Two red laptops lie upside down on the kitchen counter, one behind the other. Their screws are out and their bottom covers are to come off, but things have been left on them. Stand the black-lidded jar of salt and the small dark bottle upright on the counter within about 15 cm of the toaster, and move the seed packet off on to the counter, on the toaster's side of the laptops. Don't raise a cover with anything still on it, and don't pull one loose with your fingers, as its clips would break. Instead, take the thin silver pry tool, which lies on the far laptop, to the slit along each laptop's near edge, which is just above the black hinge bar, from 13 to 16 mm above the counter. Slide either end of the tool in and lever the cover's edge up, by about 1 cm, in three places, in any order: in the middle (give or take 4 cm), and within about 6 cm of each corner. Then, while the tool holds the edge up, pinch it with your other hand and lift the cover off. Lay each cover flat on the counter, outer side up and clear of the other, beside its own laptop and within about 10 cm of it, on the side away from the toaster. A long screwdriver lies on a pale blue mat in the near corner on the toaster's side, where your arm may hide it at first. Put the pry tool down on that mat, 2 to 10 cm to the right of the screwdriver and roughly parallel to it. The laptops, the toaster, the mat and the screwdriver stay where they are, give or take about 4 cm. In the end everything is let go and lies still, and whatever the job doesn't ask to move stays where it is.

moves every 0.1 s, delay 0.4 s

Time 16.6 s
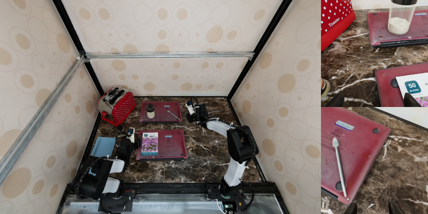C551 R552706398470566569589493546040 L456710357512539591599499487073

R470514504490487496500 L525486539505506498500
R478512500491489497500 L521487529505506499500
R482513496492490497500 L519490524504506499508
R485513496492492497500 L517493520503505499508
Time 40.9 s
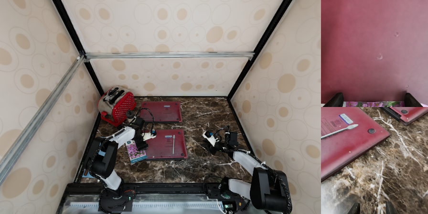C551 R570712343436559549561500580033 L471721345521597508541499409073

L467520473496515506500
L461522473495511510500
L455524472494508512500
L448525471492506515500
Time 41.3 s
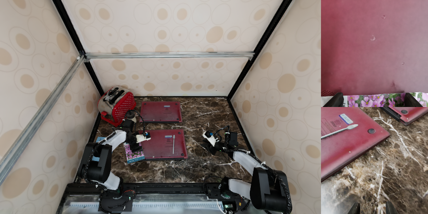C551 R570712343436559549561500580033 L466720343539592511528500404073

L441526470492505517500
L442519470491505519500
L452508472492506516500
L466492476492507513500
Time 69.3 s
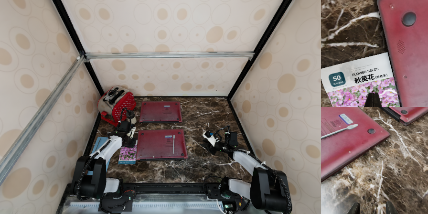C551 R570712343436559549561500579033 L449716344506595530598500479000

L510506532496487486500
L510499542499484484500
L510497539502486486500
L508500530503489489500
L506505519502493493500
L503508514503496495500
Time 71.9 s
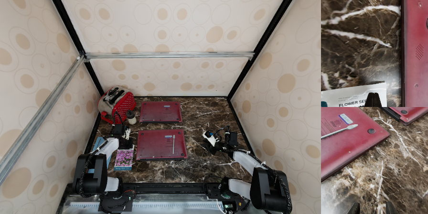C551 R570712343436559549561500579033 L448721343518594530598482498000

L495490508503499503500
L496489508504499503500
L497491508504500502500
L498494504
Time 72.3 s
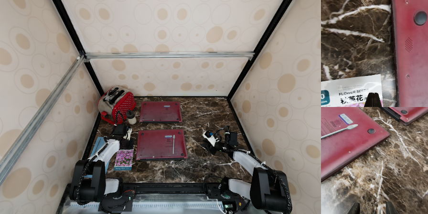C551 R570712343436559549561500579033 L448719341514594531599487496000

L500496502
L500497502
L500498501
hold
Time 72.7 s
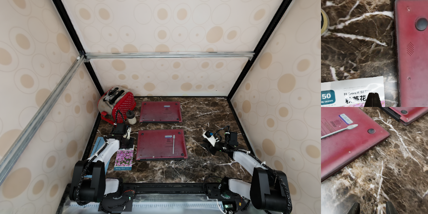C551 R570712343436559549561500579033 L447717343512594533599489496000

hold
hold
L515499501502500500514
L529497502503501500508
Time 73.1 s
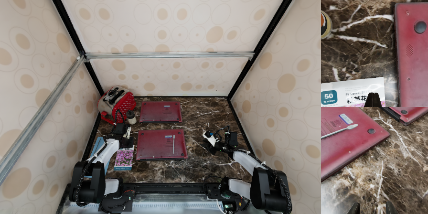C551 R570712343436559549561500579033 L447716343511593534599489496000

L541495504505500500511
L542494507507497500500
L540493510508495500505
L527494511507494500500
L527495512507493500510
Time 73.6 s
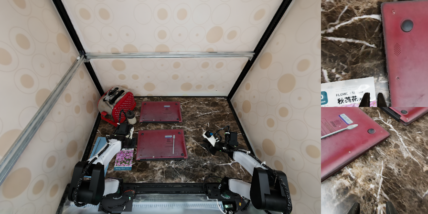C551 R570712343436559549561500579033 L453716343512593535599490492009

L530497511507493501509
L537498511507494501505
L529499510506495500500
L528499512507493500507
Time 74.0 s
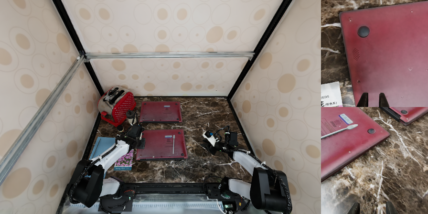C551 R570712343436559549561500579033 L467713343513591540599491488016

L530500511507494501507
L539500512508495501500
L531500510506495500500
L529500511507494500500
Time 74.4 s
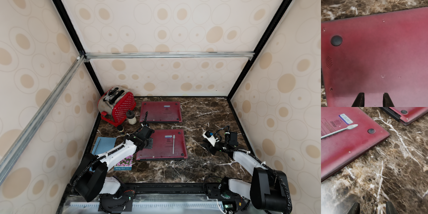C551 R570712343436559549561500579033 L477712344512589544599493487023

L530501511507494501500
L538503512508495502500
L531504509507496501500
L529504509507495501500
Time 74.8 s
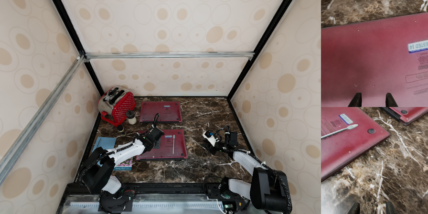C551 R570712343436559549561500579033 L489712345512586549599494486029

L529504510507495501500
L536505511508495501500
L530507507507496501500
L524507507506496501500
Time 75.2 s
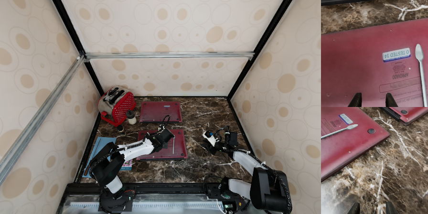C551 R570712343436559549561500579033 L501711347511583554599496486029

L518507508505496502500
L518506509505496502500
L516507506505497502500
L511509504504497502500
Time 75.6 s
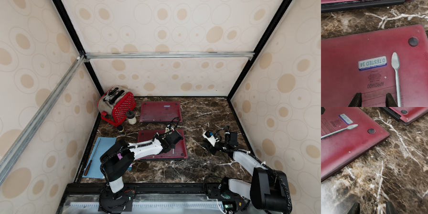C551 R570712343436559549561500579033 L512711348511580559599497486029

L508509504503497502500
L508509505503496502500
L508508504503497502500
L507509503502497502500
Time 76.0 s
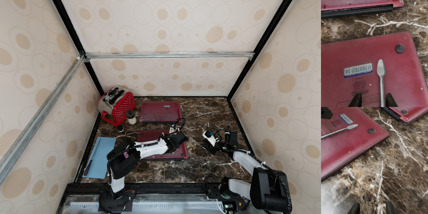C551 R570712343436559549561500579033 L520711350510577563599497487029

L506510502502497503500
L503510503502497503500
L500511502501497503500
L496512501501497503500
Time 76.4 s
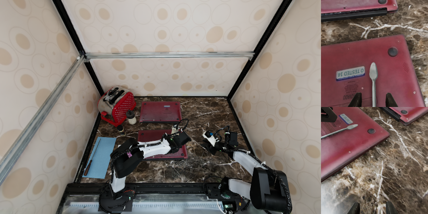C551 R570712343436559549561500579033 L523711350510576564599497487029

L496511501500497503500
L496512501500498503500
L496512501500498503500
L497510501500498503500
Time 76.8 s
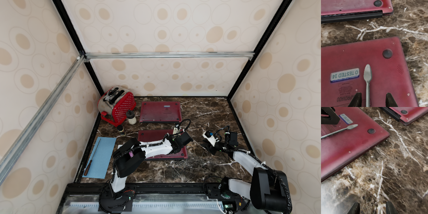C551 R570712343436559549561500579033 L525710351510575565599497487029

L497506501
L499502500
hold
hold
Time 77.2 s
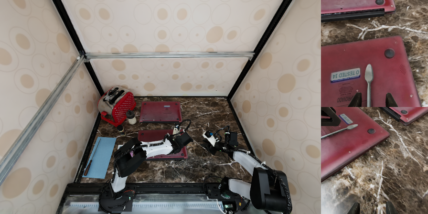C551 R570712343436559549561500579033 L525712351508575565599499489029

hold
hold
hold
L498507500
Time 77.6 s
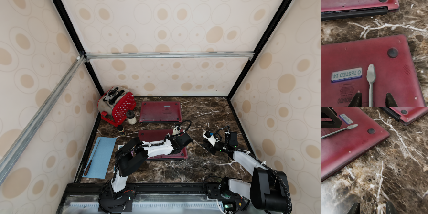C551 R570712343436559549561500579033 L524713351507575566599500490029

L496513500
L495517500
L494520500
L494520500
L496517501
L496513501
L497513501
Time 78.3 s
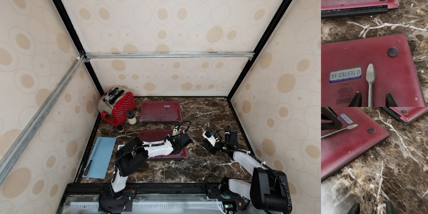C551 R570712343436559549561500579033 L524715351507575566599500490029

L496514500
L496516500
L495514499
L495511500
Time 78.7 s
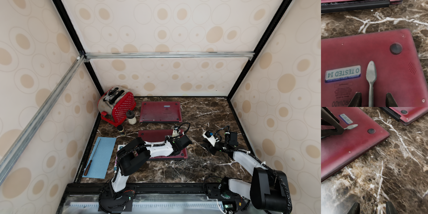C551 R570712343436559549561500579033 L524718351507575566599500490029

L496508500
L496507500
L496507499
L495508499
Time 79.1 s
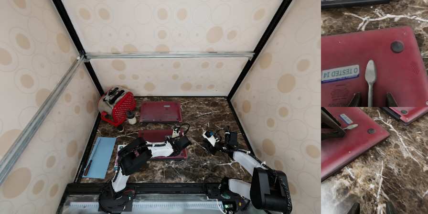C551 R570712343436559549561500579033 L524721351507575566599499490029

L496507499
L497506499
L497506499
L497506499
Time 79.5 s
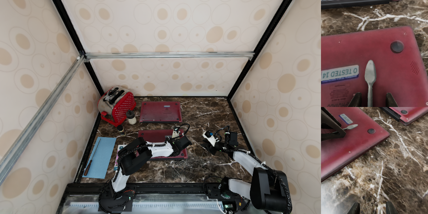C551 R570712343436559549561500579033 L524721351507574566599499490029

L497505499
L497505499
L497506499
L497505499
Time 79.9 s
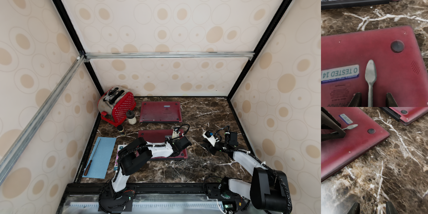C551 R570712343436559549561500579033 L524721351507574567599499490029

L497505499
L497505499
L497505499
L497505499498501500470
L497505499498501500470
L498506498498501500488
L500505497497501500495
L500505497497501500495
L500505497497501500495
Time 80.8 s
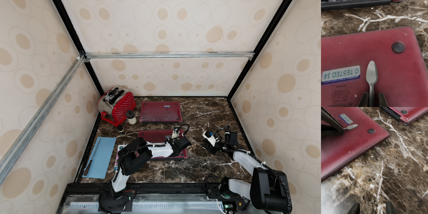C551 R570712343436559549561500579033 L523721351507573568599500490008

L500505497497501500495
L500505497497501500495
L500505497497501500495
L500505497497501500495
L500505497497501500495
L500505497497501500495
L500505497497501500495
L500505497497501500495
L500505497497501500495
L500505497497501500495
L500505497497501500495
L500505497497501500495
L500505497497501500495
L500499497497501500495
L500493497497501500495
L499487496
L499481495
L500479491
L501478486
L502477486
L503477487
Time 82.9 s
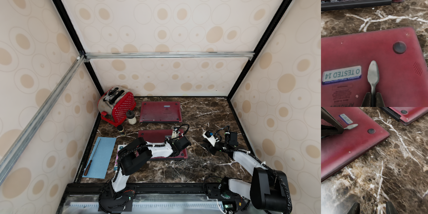C551 R570712343436559549561500579033 L523721351507573567599500490006

L505477488502500497495
L505477488502500496495
L505476489503499496495
L505476489503499496495
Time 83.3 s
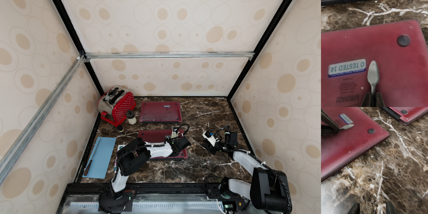C551 R570712343436559549561500579033 L522721349505576565599502489006

L505476492504499496495
L504476495504499496495
L503476499504499496495
L503476500504499495495
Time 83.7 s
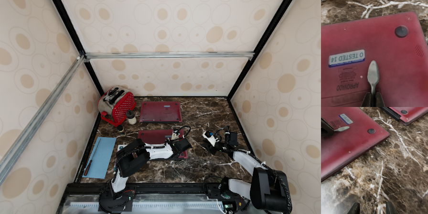C551 R570712343436559549561500579033 L522721345505577563599503489006

L504476500505499495495
L505476500505499495495
L505479501504499496495
L503486502503499498495
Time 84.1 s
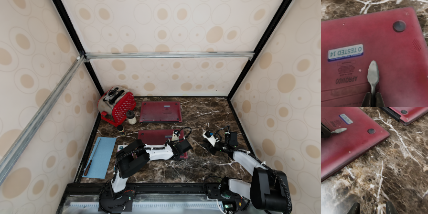C551 R570712343436559549561500579033 L522720344505578563599503488006

L501493503
L501496503
L502496503
L503497503
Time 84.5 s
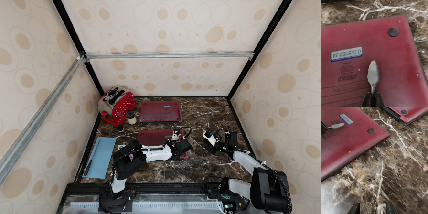C551 R570712343436559549561500579033 L523716343508576564599500488006

L502498502
hold
hold
hold
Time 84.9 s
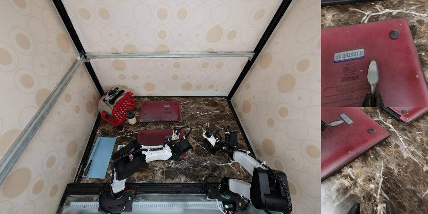C551 R570712343436559549561500579033 L522715343507575565599500489006

L495502489500498500495
L490502479499497500495
L482503466498496500495
L475504459497494501495
L473505463497493501495
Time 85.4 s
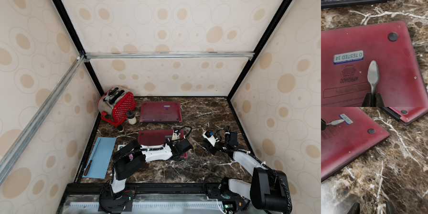C551 R570712343436559549561500579033 L523714344507575566599500489006

L472506463497492502495
L469508462496492502495
L469508464496492503495
L468508463497492503495
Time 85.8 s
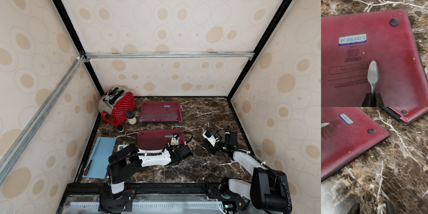C551 R570712343436559549561500579033 L521713334507575565600498491006

L467507463497492503495
L467508464497492503495
L468508468497492504495
L470508475498492504495
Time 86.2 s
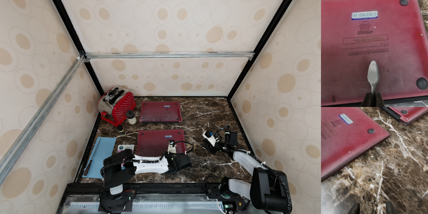C551 R570712343436559549561500579033 L516714323505577563600497496006

L472509480498493504495
L473508483499494505495
L476507486499495505495
L479506489499496505495
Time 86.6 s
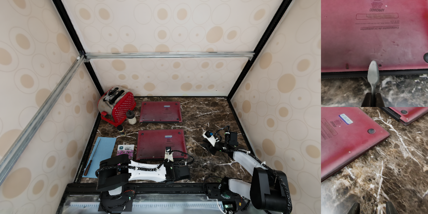C551 R570712343436559549561500579033 L511714312503579562600495501006

L480508495499497505495
L481511499499498505495
L482513501499498505495
L484514502499499504495
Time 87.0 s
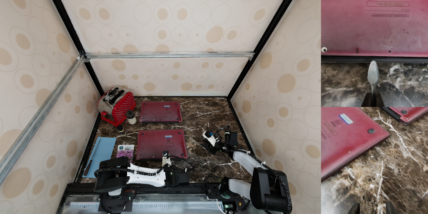C551 R570712343436559549561500579033 L508715306501579561600495505006

L487513502500499504495
L488511501500499504495
L489509501499499504495
L489508501499499504495
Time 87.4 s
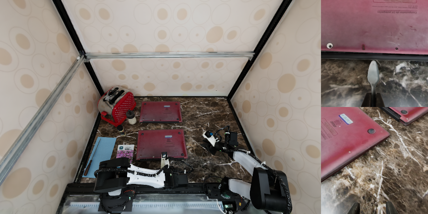C551 R570712343436559549561500579033 L506716305499579561600496507006

L488508501499499505495
L488508501499499505495
L488508501499499505495
L488508500499499505495
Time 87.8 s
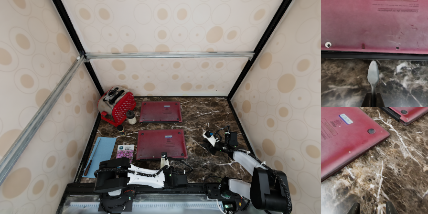C551 R570712343436559549561500579033 L506717305500579561600495507006

L491507500499500504495
L494505499500500503495
L496503499
L498502499
L498501499
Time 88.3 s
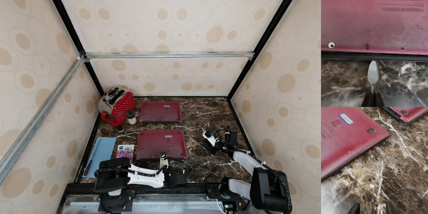C551 R570712343436559549561500579033 L504718306498580561600497507006

L499501500
hold
hold
L499501502
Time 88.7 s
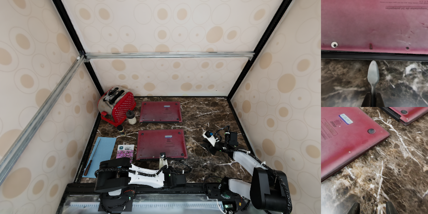C551 R570712343436559549561500579033 L503719306497580561600499508006

L499502504
L499503505
L501503507
L503503506
L504504505
L505504503
L505504502
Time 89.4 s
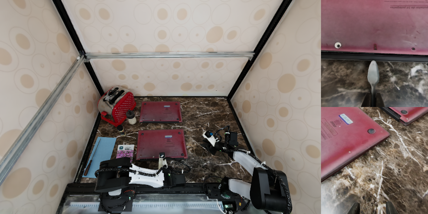C551 R570712343436559549561500579033 L502720306495580560600500508006

L505502502
L505501502
L504500502
L504500502
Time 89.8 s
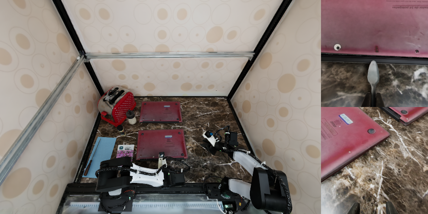C551 R570712343436559549561500579033 L501721307495580560600500509006

L504500502
L504500502
L504500502
L503500501
hold
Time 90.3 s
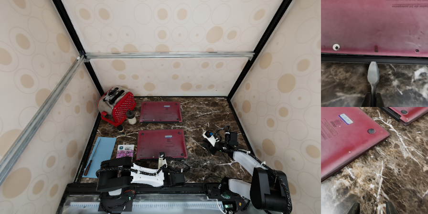C551 R570712343436559549561500579033 L501722307495579560600501508006

hold
L498500498
L498500498
L498500498
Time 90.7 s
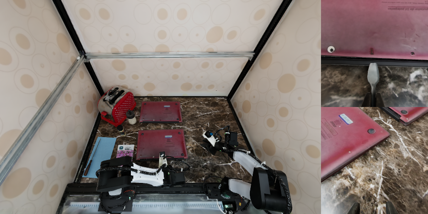C551 R570712343436559549561500579033 L503722308497579561600498508006

L498500499
L498500499
hold
hold
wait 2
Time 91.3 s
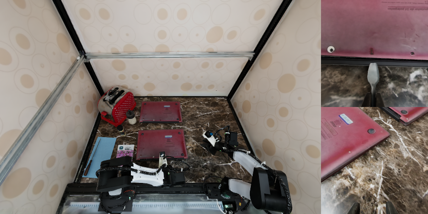C551 R570712343436559549561500579033 L503722308497579561600498508006

hold
hold
L501501501
L501502503
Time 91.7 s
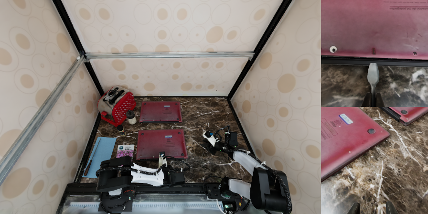C551 R570712343436559549561500579033 L502722308496579561600499508006

L501502504
L502501505
L502501506
L502500508
L502499508
L503499507
L502498505499506504495
L501497505498511509495
L501496504498516514495
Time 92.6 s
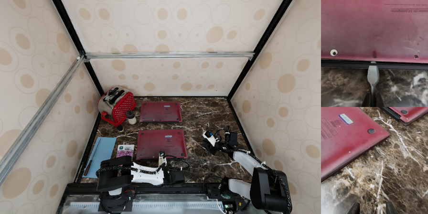C551 R570712343436559549561500579033 L502722310495579561600500508006

L500495503498518516495
L500496503498520517495
L499495503498520518495
L499495504499521518495
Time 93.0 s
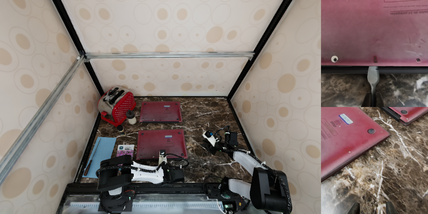C551 R570712343436559549561500579033 L501721311494579561600506503006

L499494505499520518495
L499493505499521518495
L499493506499521518495
L500493506500521519495
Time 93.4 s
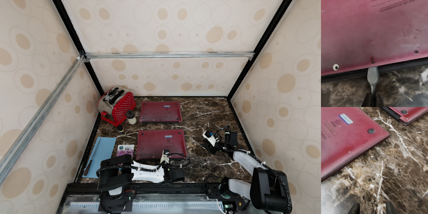C551 R570712343436559549561500579033 L500721311491580560596523485005

L500493507500521518495
L500493507501521518495
L500493507501521518495
L501493507501515513495
